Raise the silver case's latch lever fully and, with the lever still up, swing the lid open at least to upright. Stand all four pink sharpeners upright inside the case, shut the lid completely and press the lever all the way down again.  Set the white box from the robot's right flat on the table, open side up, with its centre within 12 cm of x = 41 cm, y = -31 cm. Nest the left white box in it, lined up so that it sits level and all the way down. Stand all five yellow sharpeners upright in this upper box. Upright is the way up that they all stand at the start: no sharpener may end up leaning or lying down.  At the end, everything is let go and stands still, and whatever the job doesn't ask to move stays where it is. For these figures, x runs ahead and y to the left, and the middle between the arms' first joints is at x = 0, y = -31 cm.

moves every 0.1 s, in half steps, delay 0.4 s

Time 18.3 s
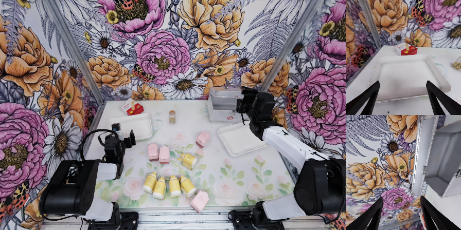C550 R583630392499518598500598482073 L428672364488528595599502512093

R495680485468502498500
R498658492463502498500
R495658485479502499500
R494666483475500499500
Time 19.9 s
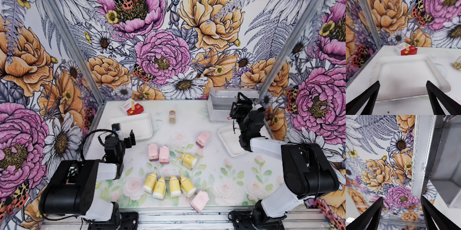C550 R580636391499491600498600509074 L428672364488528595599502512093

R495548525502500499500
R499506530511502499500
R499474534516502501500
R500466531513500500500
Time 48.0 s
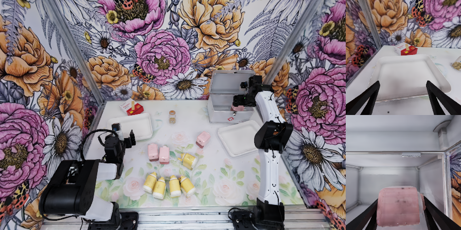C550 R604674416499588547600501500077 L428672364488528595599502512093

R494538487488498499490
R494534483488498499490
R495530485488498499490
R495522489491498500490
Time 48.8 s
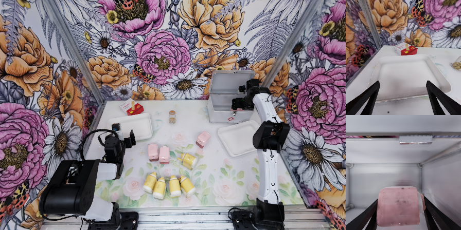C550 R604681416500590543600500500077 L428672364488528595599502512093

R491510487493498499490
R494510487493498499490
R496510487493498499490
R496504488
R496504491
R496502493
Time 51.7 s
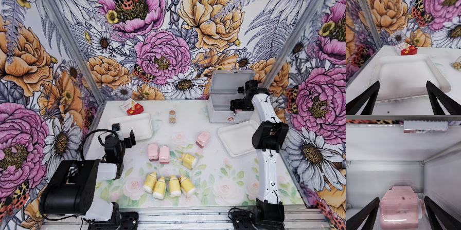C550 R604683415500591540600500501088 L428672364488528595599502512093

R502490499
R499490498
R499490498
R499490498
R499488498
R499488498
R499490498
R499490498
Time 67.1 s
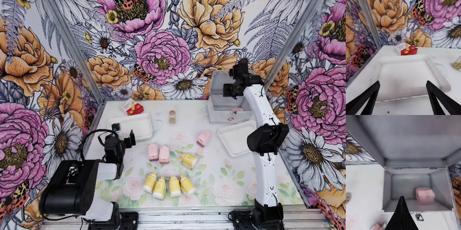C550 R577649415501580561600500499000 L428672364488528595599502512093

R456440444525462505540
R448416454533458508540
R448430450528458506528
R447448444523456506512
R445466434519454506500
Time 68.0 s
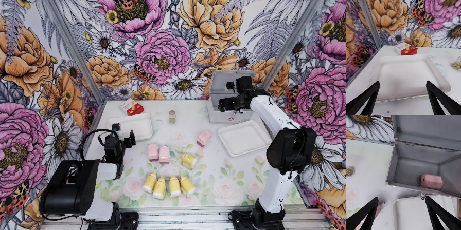C550 R573657394489583555598500521092 L428672364488528595599502512093

R443468426517454507500
R443474421516454505500
R444476423514454506500
R445482420513454507500
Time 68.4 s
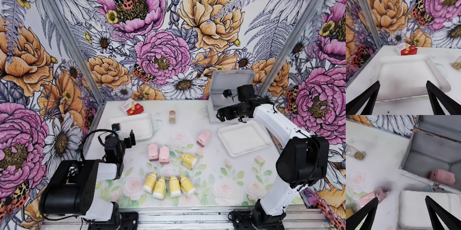C550 R568658382478582552592501538093 L428672364488528595599502512093

R444484419513454507500
R447488426513458507500
R443508444513462507500
R442522464513466507500
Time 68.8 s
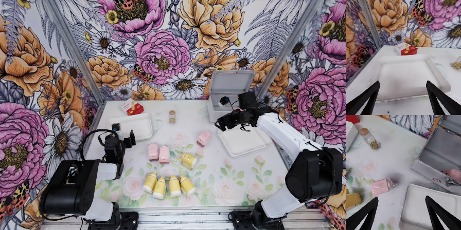C550 R562658370468581549584501554093 L428672364488528595599502512093

R449524479510472506500
R454522494510480506500
R462518508511486508500
R465526511508490507500
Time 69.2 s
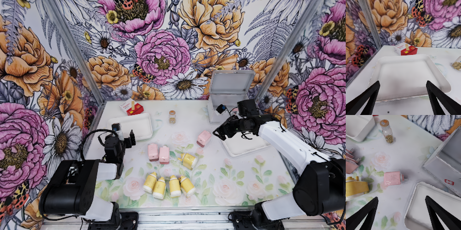C550 R556661360460581544575501567093 L428672364488528595599502512093

R469528509505490506500
R472520507505492506500
R474514506505492506500
R477512503504494507500
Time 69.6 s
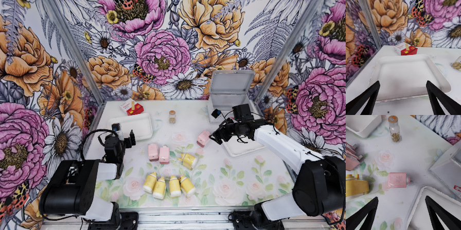C550 R552666359457579543570499571093 L428672364488528595599502512093

R478514500503494505500
R477516498501494506500
R477516498501494506500
R480510496501494506500
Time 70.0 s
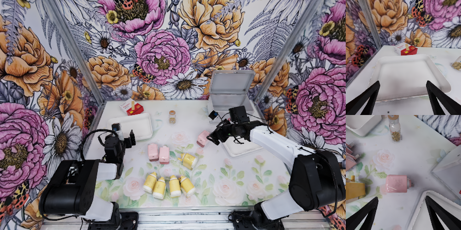C550 R550670361456579544569498572093 L428672364488528595599502512093

R482506496501494506500
R483500493503494505500
R485500492500494504500
R484502490500494504500
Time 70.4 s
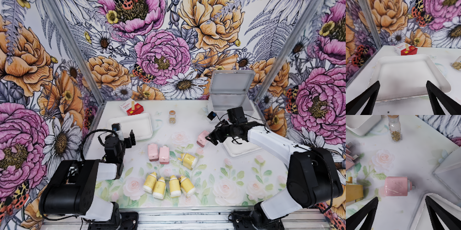C550 R549673362456579544569498573093 L428672364488528595599502512093

R484500490500494504500
R487500491500496504500
R490498494
R495496498
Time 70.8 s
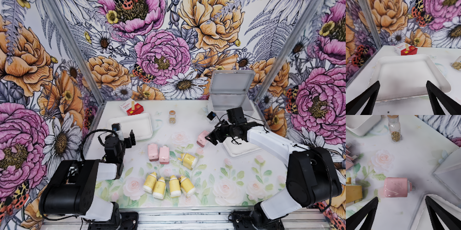C550 R549673362456578544569498573093 L428672364488528595599502512093

R497494499
R498494501
R500496500
R500496500
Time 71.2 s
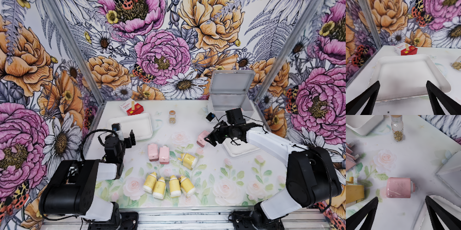C550 R547674361454578543568499574093 L428672364488528595599502512093

R500496500
hold
hold
hold
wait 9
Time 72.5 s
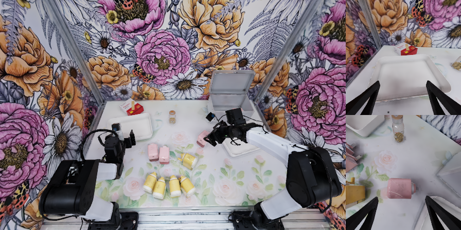C550 R547673361453577543567500574093 L428672364488528595599502512093

R495520507
R488536513500504500500
R483546515
R489546514497506499500
R495546516496508497500
R497542517498508496500
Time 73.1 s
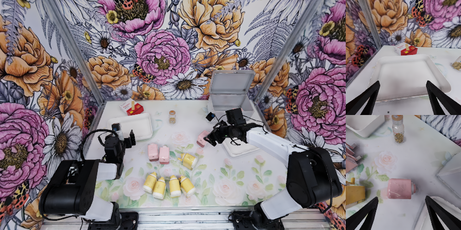C550 R546673361453577544567499574093 L428672364488528595599502512093

R497542517498506496500
R498544514496506497500
R500542513496506497500
R499540512496506497500
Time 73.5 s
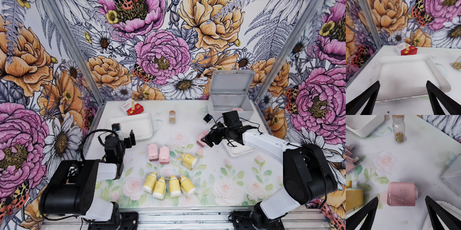C550 R544677362453576544568500573093 L428672364488528595599502512093

R496538511496506496500
R498538510496504496500
R502534508496504496500
R504528509498504496500
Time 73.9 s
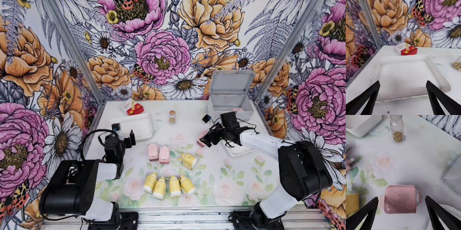C550 R543680364453576545569500572093 L428672364488528595599502512093

R505524506498504496500
R504524504496504496500
R506526504496502496500
R506524504496502496500
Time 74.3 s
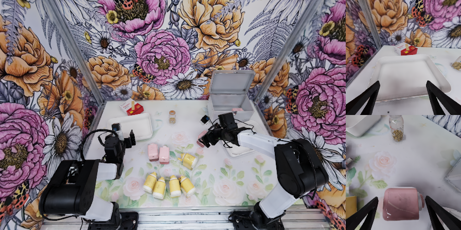C550 R541682365453576546570500572093 L428672364488528595599502512093

R506520504496502497467
R504510504498502496467
R502502504500500500482
R502502504500500500484
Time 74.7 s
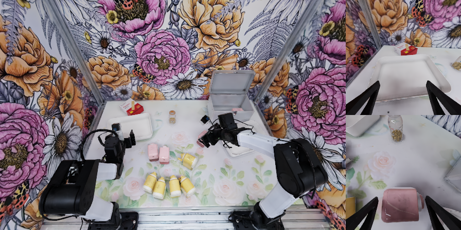C550 R542683365454576546570500571093 L428672364488528595599502512093

R502502504500500500484
R501502502500500500484
hold
hold
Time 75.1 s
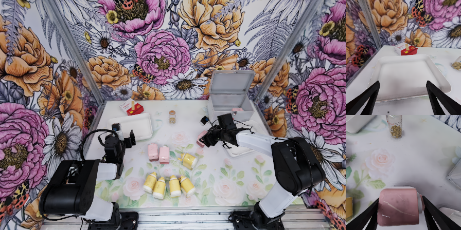C550 R542685365455577545571500571077 L428672364488528595599502512093

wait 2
R497452504504500500490
R496402506508500503490
R501356511511504504490
R506314517516506505490
R507342510516506505490
R526358521504518503490
R546380529488530499490
R567378549484544499490
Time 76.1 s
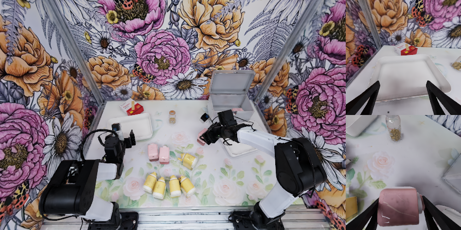C550 R542677367456578545571500570077 L428672364488528595599502512093

R580378561486552498490
R580416549486550498490
R576448540483544497490
R569470535484540499490
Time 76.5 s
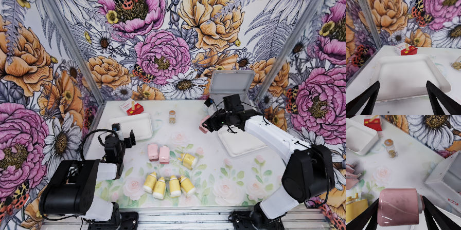C550 R544655373459575552577497564077 L428672364488528595599502512093

R566478543488538499490
R567476549496538500490
R567474554500536500490
R563482560503536501490
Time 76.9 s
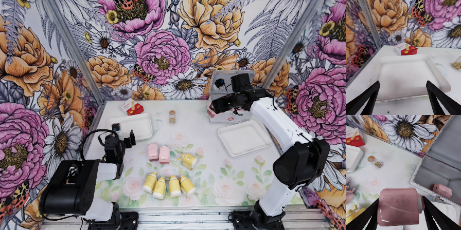C550 R555641386473577557589499545077 L428672364488528595599502512093

R559490564504536503490
R554500563504534503490
R540496545504528503490
R534494537505524502490
